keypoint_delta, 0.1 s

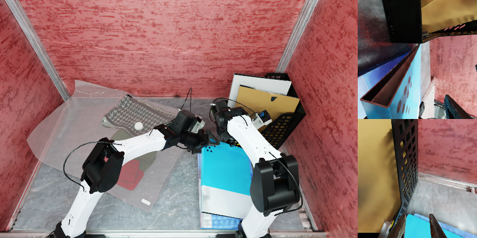R 304 666 467, 80 55 23, 28 -1 -96, 27. L 142 751 472, 85 52 2, 52 -85 -10, 74. Camera 872, 0 77 64, 100 -1 0

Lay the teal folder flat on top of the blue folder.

R500500500501500496499500504 L484522490486554495446534482
